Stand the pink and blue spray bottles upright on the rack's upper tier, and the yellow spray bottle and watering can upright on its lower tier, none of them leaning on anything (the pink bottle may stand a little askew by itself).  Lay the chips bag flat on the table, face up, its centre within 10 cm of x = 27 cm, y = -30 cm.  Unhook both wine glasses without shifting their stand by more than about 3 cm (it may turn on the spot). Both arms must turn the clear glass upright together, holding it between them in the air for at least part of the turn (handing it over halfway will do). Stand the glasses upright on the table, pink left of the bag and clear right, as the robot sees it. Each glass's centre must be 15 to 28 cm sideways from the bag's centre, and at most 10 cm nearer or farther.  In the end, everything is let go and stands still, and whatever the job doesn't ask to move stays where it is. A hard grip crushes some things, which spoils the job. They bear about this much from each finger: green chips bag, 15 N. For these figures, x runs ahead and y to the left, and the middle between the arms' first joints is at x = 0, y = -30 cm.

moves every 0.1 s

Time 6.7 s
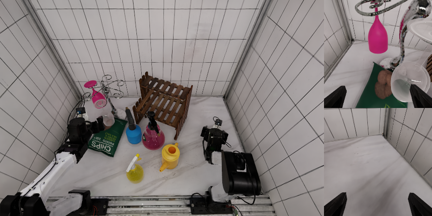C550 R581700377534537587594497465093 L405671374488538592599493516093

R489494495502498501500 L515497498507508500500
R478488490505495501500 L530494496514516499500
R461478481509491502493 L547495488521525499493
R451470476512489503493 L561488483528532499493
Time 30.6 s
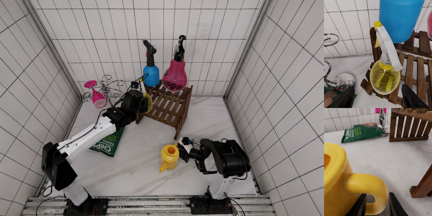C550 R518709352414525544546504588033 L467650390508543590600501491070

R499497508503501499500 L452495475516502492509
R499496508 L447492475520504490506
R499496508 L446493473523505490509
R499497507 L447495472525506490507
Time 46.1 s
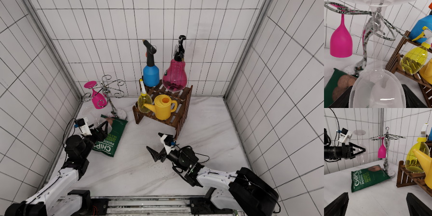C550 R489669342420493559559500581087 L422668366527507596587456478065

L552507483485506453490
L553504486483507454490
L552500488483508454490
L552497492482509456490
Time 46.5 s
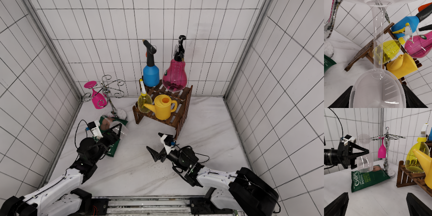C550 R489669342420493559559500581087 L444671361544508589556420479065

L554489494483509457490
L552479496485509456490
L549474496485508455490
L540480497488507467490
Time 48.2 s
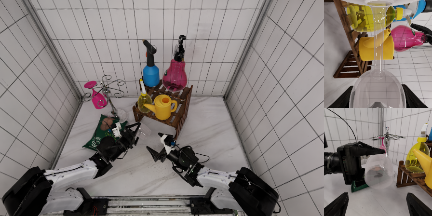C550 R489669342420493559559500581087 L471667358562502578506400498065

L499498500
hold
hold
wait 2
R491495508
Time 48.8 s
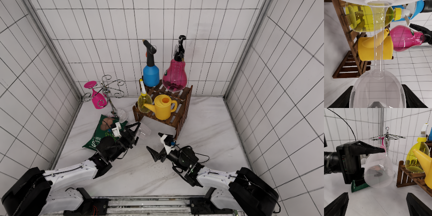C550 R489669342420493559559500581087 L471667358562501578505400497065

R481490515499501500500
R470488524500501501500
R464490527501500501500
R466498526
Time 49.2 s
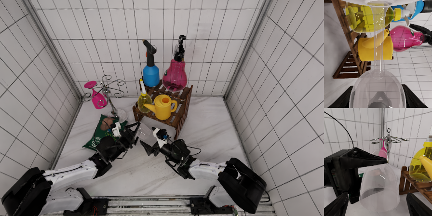C550 R480666349419494558559500581087 L470667358562501579506400497065

R470499524500501500500
R477496517
R482494514
R490498508
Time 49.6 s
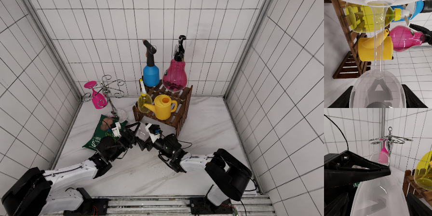C550 R472666354419494558558500581087 L470667358562501579506400497065

R494499504
R497500502
R498499502
R498499502
R498499502
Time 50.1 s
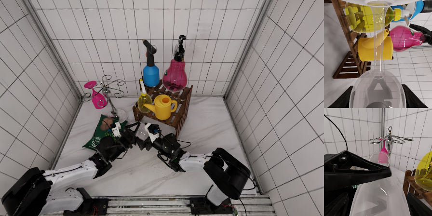C550 R472666355419494559559500581087 L470667358562501579506400497065

R498499502
R499498501
R500498501500500501460
R500499500500500500460
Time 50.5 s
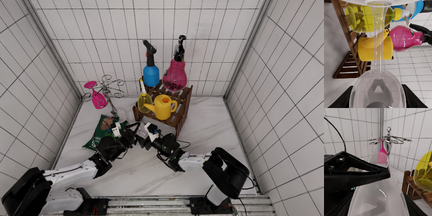C550 R472666356420493560560500580067 L470666358562501578506400497065

R499499499500499500480
R498499498500498500482
R498500498500498500482
R499500499500499500482
R499507499496499495490 L500501500497500495490
R498515499491499489490 L500502500493500491490
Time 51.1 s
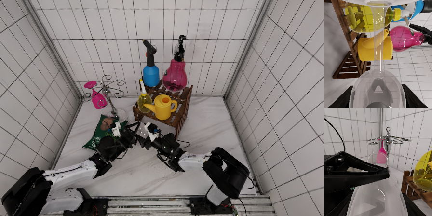C550 R472666356420493560560500580066 L470666358562501578506400497065

R502531496482499477490 L500502500486500481490
R507547492474499467490 L501502499481500473490
R504525494479499473490 L502503498482501475490
R500503497485499481490 L502505498485500480490
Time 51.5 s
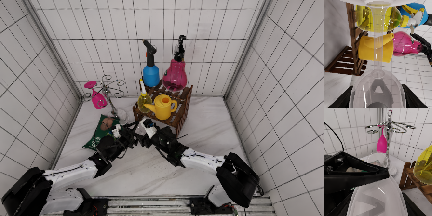C550 R471666356421517559560501580066 L470667359561501579488401511065

R500503497490499487490 L502504498491500486490
R501505496494499492490 L502505497494501491490
R503506495496499496490 L503507497496501495490
R503505494497499498490 L503507497497501496490
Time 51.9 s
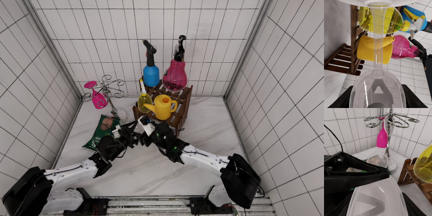C550 R471666357423525558560500580066 L469667359560500580481403515065

R502505494497499498490 L502506496497501497490
R502504494497499498490 L502505496498501497490
R501503494 L501504497498501497490
R501502495 L501502498
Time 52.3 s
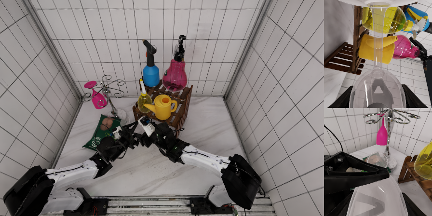C550 R471667356423527558561500580066 L470668359561501579479404517065

R500500497
R500499497
R499499498
R499499498
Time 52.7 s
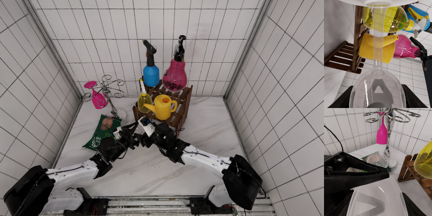C550 R472667356424528558561500580066 L470668358561501579478404518065

R499499499
R499499499
R499499499
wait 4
R499499499 L499500500500500500528
L499500500500500500528
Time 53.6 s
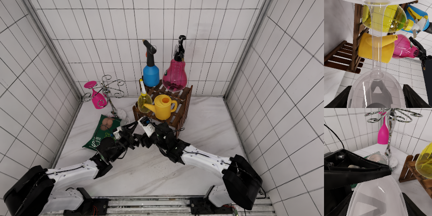C550 R471667355422529556558501581066 L470667358561499579476404517082

L500501500500500501521
R504499505501504500490 L500507500499500503500
R504499506502504500490 L500508500498500504500
R504499506501504500490 L500508500498500504500
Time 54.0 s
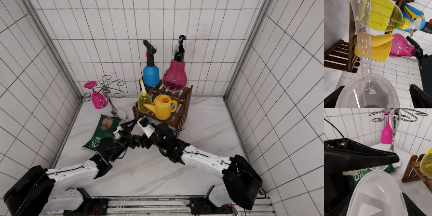C550 R470667354421529554557502582066 L470666358561497579475405516092

R504498506501504500490 L491513489497499505500
R503497505502504501490 L482515479496499506500
R503497505501503501490 L473516466496499506500
R502497504 L470517460495500506500
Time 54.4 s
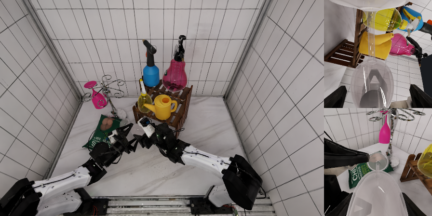C550 R471668355422529556559501581066 L464667350561499579476404517092

R501497502 L473521466493501507500
R500497502 L476526475490502509500
R500497501 L478536487484504513500
R500498501 L475545493478506516500
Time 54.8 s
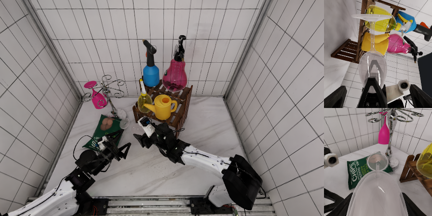C550 R471667355422528556559501581066 L454667343561503579479404520092

R510509497494502494490 L467548502471507520500
R521519492487504489490 L463543506468509521500
R536525486480506483490 L454534514467507521495
R546527483475507479490 L450536518466507522495
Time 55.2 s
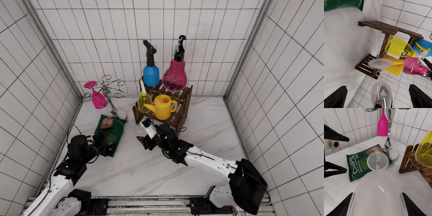C550 R475669353425537556561504579066 L439674350554532578493410542091

R556525481471509476490 L445540520465507521495
R561524477469510474490 L442539521466506521500
R566524472467511472490 L440537519466507519500
R570526467465511471490 L440534518466507518500
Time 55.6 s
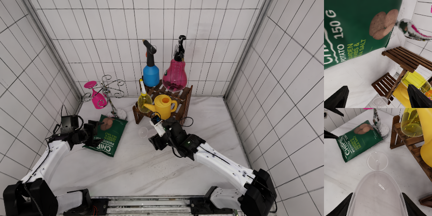C550 R493671349443565550571509570066 L414685365541570558509433574086

R575526463462511469490 L439535518466507517500
R579525460460512469490 L438538515464506516500
R580523458459512468490 L444542513466505514495
R579525457458511468490 L450543513467504511495
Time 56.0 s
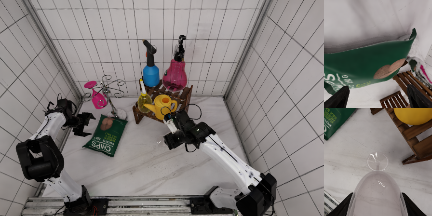C550 R511672345464585538582510556066 L396693378532587538517455588084

R572526460460510470490 L464544509472503507500
R565524464464508473490 L474544508475501505500
R552526471470506478490 L487531499483501502500
R542528477475505483490 L496517496490500500500
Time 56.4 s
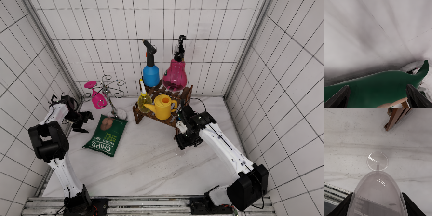C550 R531679341490599513591504541066 L386706387527594520520474594081

R525533486484502489490 L500506491493501500500
R512540493490500494490 L500503491494500500500
R508540487489498495490 L500503491494500500500
R508534483488498496490 L500505490494500500500
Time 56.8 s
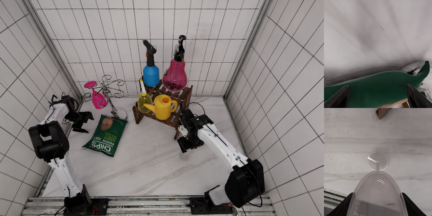C550 R534688340495600508592502538066 L385706387527594520520474594081

R508521483489499496490 L500505491494500500500
R507514484489499496490 L500505491494500500500
R506509485490499496490 L500504492495500500500
R507508484490499496490 L500505494496501500500
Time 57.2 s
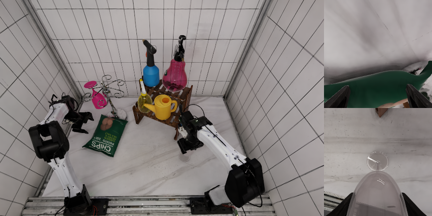C550 R534691340495600507592502538066 L386706386527595517520477595081

R507508483489499496490 L500505496497501500500
R507508483489499496490 L500504498
R507507484490499496490
R506505485492499497490
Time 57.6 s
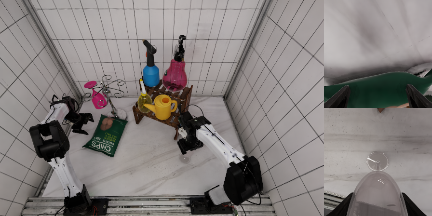C550 R535692339497600503592502538066 L386707385527595515521479596081

R505502488494499498490
R504501491496499499490
R502500495
R500500497
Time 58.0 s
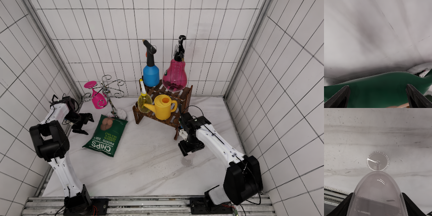C550 R536693337499600499592502539066 L386707385527595515521479596081

R499500499
hold
hold
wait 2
R499500501500500500522
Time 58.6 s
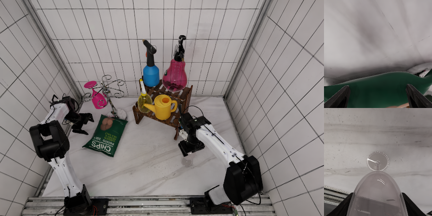C550 R536693336499600498592502539068 L386707385527595515521479596081

R499500501500500500522
R499500501500500500517
hold
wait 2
R501486498501500501500 L503507502502499500500
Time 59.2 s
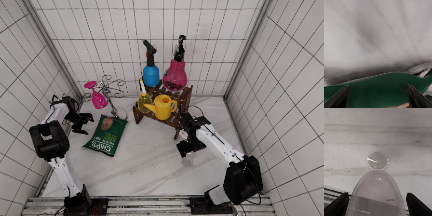C550 R536693336499600498592502539086 L385707385527595515521479595081

R503472494 L506514505503498501500
R502458496505500502500 L512519501502497500500
R501450498509500504500 L516517499501497500500
R508452497513501506500 L522509498
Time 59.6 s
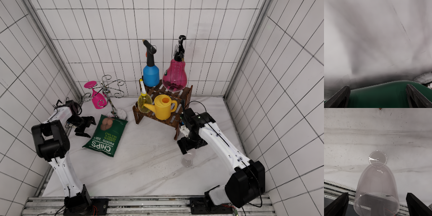C550 R536682337496600504592502539086 L388715383527595514520480596081

R514457496516503507500 L526502498
R527460493521505509500 L528494496503500501500
R534459492527507511500 L528492495502500500500
R537465489528508510500 L531492494501501500500
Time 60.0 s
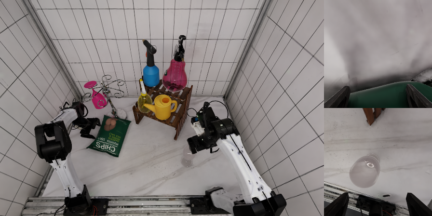C550 R546669333489596527595502531086 L396716382527595515522479595081

R533471489526507509500 L533493493
R519484496516505505500 L543494488501501500500
R508494503508502502500 L551494485
R499500507503499501500 L557495478496501501500
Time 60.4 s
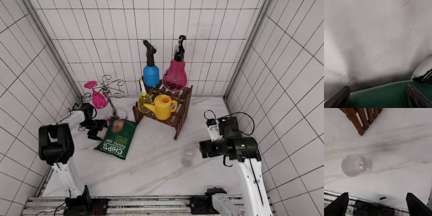C550 R554664329488590543597502522086 L409716378527595513526480594081

R498501507 L558496474491501503500
R498499507503499501500 L556497471487501505500
R497498507503499501500 L554498465483501506500
R498498507503499501500 L553496467483501506500
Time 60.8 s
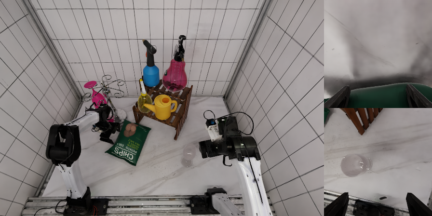C550 R554664329488590542597502523086 L429715371524597502533490594081

R498498507503499501500 L553496471485501506500
R498498506503500501500 L554500473490501504500
R498499504 L554504471493501503500
R499499502 L552503469495500502500
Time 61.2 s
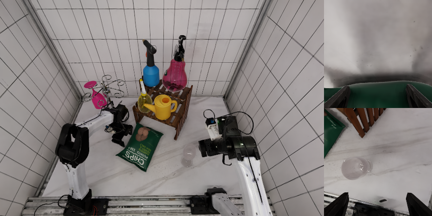C550 R554664331487589544597502523086 L448713365521598495540496592081

L551503469496499502500
L542504471496501501500
L533503473497503501500
L517504482497501501500
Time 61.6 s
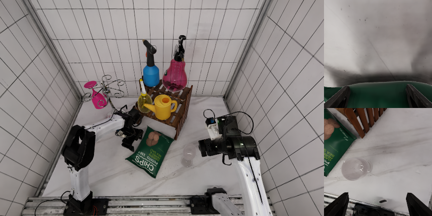C550 R554664331487588545597502523086 L462713358521598493545497589081

L507504488497499501500
L501503492497498501500
L500503492497498501500
L500503492497498501500
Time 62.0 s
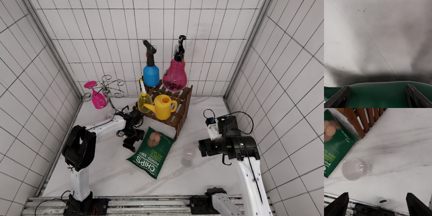C550 R554664331487588545597502523086 L463713357521598493545497589081

L500503492497498501500
L500503493
L501502494
L501501496
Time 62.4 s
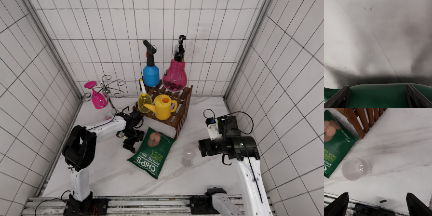C550 R554664331487588545597503523086 L463714356520598491544499590081

L500500497
L499500498
hold
hold
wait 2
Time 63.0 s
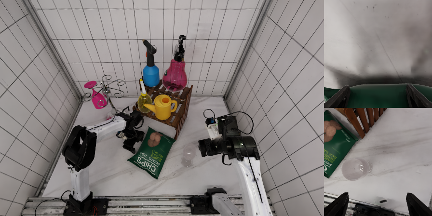C550 R554664331487588545597503523086 L463714355520598491543500590081

hold
hold
hold
L490489501499502501500
L479477501497504502500
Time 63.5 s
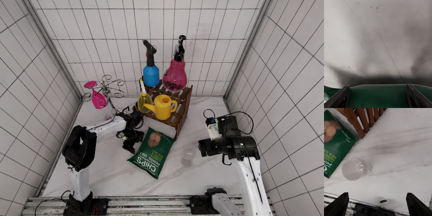C550 R554664331487588545597503523086 L462714354518598489544502590081

L467462519507509502500
L459449540518514501500
L453443559532520501500
L451441570542524502500
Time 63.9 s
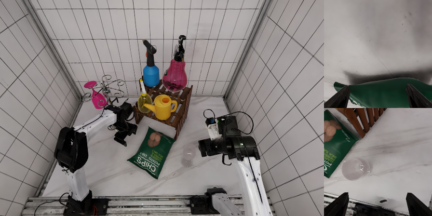C550 R554664331487589545597503523086 L450702364518598501554489584081

L452446572547527501500
L455450574550527500500
L456460567551527499505
L458465563552527497505
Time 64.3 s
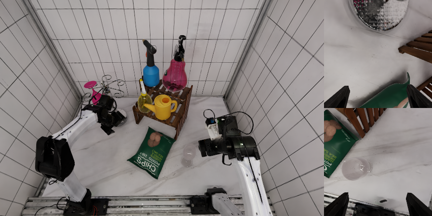C550 R554664331487589545597503523086 L436692378522592531567462564083

L460468558554528497500
L462466558558528499500
L464467553559528501500
L465466550560527503500
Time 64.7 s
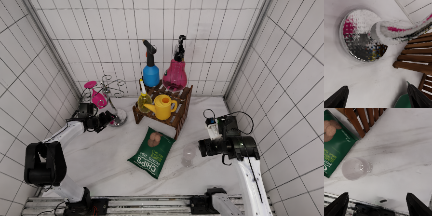C550 R554664331487589545597503523086 L418694388537571560575439526086

L465462545561525505500
L464461541562524508500
L464466534558523510505
L463468528556521512505
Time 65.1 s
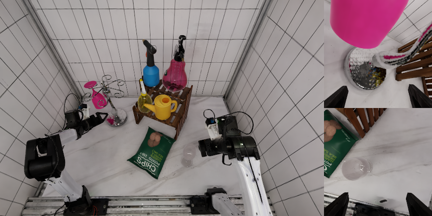C550 R554664331487589545597503523086 L405694397548541578576437486089

L468461523557521514500
L473456517558522515500
L475468518546515513500
L472479522534508511500
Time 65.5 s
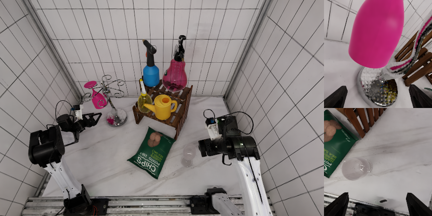C550 R554664331487589545597503523086 L395695404558514581575451455090

L480479517524504509500
L488478510518502507500
L494477504514502506500
L495480503512501505500
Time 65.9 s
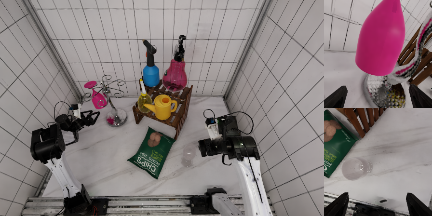C550 R554664331487589545597503523086 L392694406559508580575458449090

L494482503510501504500
L494483503510501504500
L494486503508500504500
L495491502506500503500
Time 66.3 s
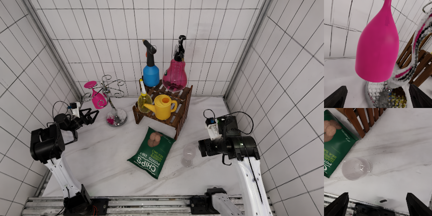C550 R554664331487589545597503523086 L391690407559505580576463446090

L498497501503500501500
hold
hold
hold
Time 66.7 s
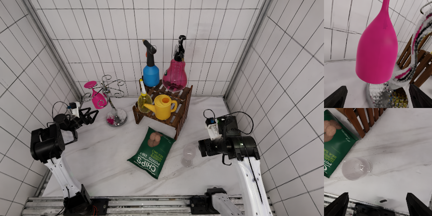C550 R554664331487589545597503523086 L391690407560503580576466445090

hold
hold
L501492503511505503500
L502484506522511507500
L503490516521509507500
